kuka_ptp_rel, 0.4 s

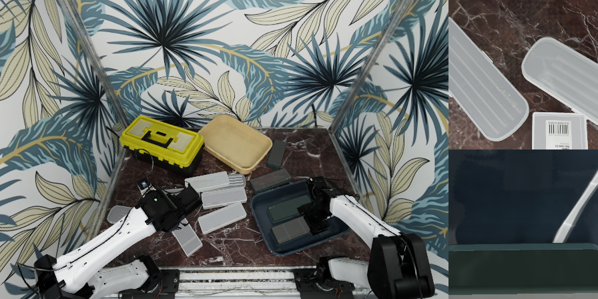R joints 5 73 39 -54 -1 77, 186 -284 36, 2 2 -100, -95 -32 -3, 66. L joints -48 62 59 -86 -43 -87, 187 272 200, 52 44 -74, 63 -78 -2, 65. Camera -112 54 883, 63 -1 -78, -1 -100 1

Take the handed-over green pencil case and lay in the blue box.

R: PTP_REL {A1 0.03, A2 0.87, A3 -0.75, A4 0.65, A5 -0.10, A6 -0.06}
R: GRIP(40.1)
L: PTP_REL {A1 14.68, A2 -1.99, A3 -2.12, A4 1.67, A5 0.22, A6 -1.95}
L: GRIP(63.5)
